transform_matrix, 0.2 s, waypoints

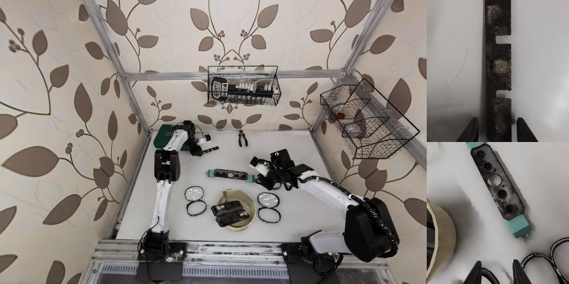R 289 -131 125, 35 47 -81, 81 -58 1, 28. L 539 183 21, 15 -33 -93, -91 -41 0, 37. Camera -145 48 887, 66 4 -75, 1 -100 -4
right matrix: 0.468 0.811 0.350 0.289 0.659 -0.584 0.474 -0.131 0.589 0.009 -0.808 0.125; gripper: 0.028
left matrix: 0.382 -0.912 0.147 0.539 -0.853 -0.409 -0.325 0.183 0.357 -0.001 -0.934 0.021; gripper: 0.037

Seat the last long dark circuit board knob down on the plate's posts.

right matrix: 0.466 0.797 0.384 0.288 0.609 -0.604 0.513 -0.130 0.641 -0.005 -0.767 0.135; gripper: 0.027
left matrix: 0.392 -0.909 0.142 0.538 -0.854 -0.417 -0.311 0.184 0.342 0.001 -0.940 0.018; gripper: 0.038
